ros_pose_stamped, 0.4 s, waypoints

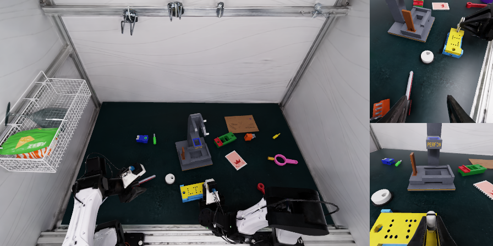R 196 -42 68, 94 20 -27, 21 -98 0, 11. L 190 225 123, 36 -67 -65, -88 -48 0, 59. Camera -121 56 877, 64 -1 -77, -1 -100 1
right_pose: {position: {x: 0.1958, y: -0.0422, z: 0.0679}, orientation: {x: -0.791, y: -0.085, z: -0.602, w: 0.064}}
right_gripper: {position: 0.0112}
left_pose: {position: {x: 0.1897, y: 0.2246, z: 0.1234}, orientation: {x: 0.780, y: -0.464, z: 0.360, w: 0.215}}
left_gripper: {position: 0.0592}

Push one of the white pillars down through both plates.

right_pose: {position: {x: 0.1958, y: -0.0421, z: 0.0628}, orientation: {x: -0.791, y: -0.085, z: -0.602, w: 0.065}}
right_gripper: {position: 0.0055}
left_pose: {position: {x: 0.1894, y: 0.2245, z: 0.1233}, orientation: {x: 0.780, y: -0.464, z: 0.360, w: 0.216}}
left_gripper: {position: 0.0596}
